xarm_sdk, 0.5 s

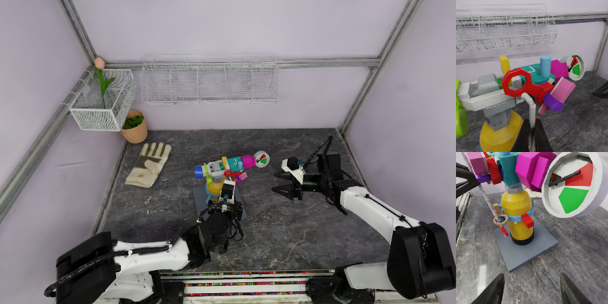R 306 -113 199, 26 89 -37, 95 -30 -4, 60. L 257 50 249, 98 -21 -5, -22 -98 -5, 4. Camera -110 67 878, 63 -2 -77, -2 -100 0
right.set_servo_cartesian([305.6, -113.2, 198.9, -174.1, -68.3, 67.2])
right.set_gripper_position(552)
left.set_servo_cartesian([256.9, 49.8, 248.7, -135.5, -85.8, -56.9])
left.set_gripper_position(40)

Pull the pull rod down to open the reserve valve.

right.set_servo_cartesian([273.7, -82.4, 232.0, -179.8, -79.9, 93.3])
right.set_gripper_position(557)
left.set_servo_cartesian([256.2, 47.9, 258.4, -138.3, -87.1, -54.4])
left.set_gripper_position(0)
